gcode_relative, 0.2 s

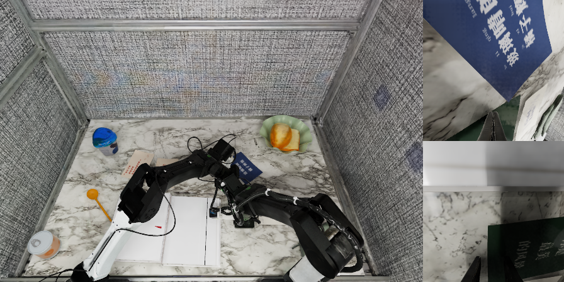R 236 -160 16, 20 -2 -98, 98 -1 20, 26. L 373 -157 14, 0 -62 -79, 0 -79 62, 0. Camera -124 -53 888, 64 0 -77, 0 -100 0

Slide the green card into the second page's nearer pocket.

T1 G91 G1 X2.2 Y0.2 Z0.0 A0.0 B0.0 C0.0 S26.7
